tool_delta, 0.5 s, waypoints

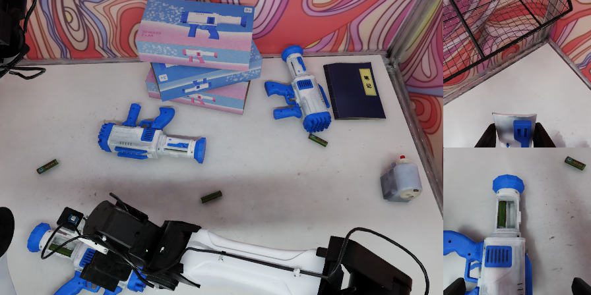R -213 680 173, -66 71 23, 32 0 95, 92. L -398 472 420, -63 69 35, 49 0 87, 34. Camera 795, 1 87 49, 100 -2 0

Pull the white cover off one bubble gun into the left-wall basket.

R462570475502494499501 L572526510499533504466
